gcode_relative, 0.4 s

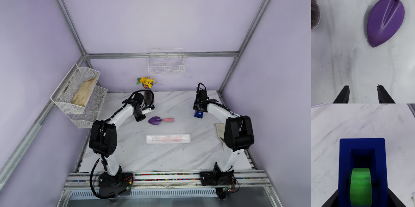R 461 -283 118, 56 -22 -80, -32 -95 4, 58. L 386 164 114, 32 -13 -94, -88 -41 -25, 40. Camera -146 61 888, 65 0 -76, -2 -100 -1

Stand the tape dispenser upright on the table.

T1 G91 G1 X-3.3 Y53.8 Z19.7 A0.3 B-3.4 C7.8 S45.7
T2 G91 G1 X1.7 Y35.5 Z15.0 A-3.3 B-1.5 C6.7 S39.5
